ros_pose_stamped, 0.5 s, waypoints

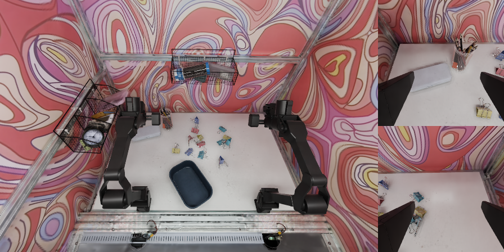R 350 -301 290, 78 1 -62, 0 -100 -2, 86. L 353 311 285, 76 2 -64, 1 -100 -1, 86. Camera -206 81 883, 64 0 -76, 1 -100 1
right_pose: {position: {x: 0.3503, y: -0.3011, z: 0.2903}, orientation: {x: -0.901, y: 0.004, z: -0.435, w: 0.009}}
right_gripper: {position: 0.0860}
left_pose: {position: {x: 0.3534, y: 0.3112, z: 0.2850}, orientation: {x: -0.907, y: -0.004, z: -0.421, w: 0.008}}
left_gripper: {position: 0.0860}

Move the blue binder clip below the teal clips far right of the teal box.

right_pose: {position: {x: 0.3254, y: -0.2176, z: 0.2614}, orientation: {x: -0.917, y: -0.203, z: -0.339, w: 0.047}}
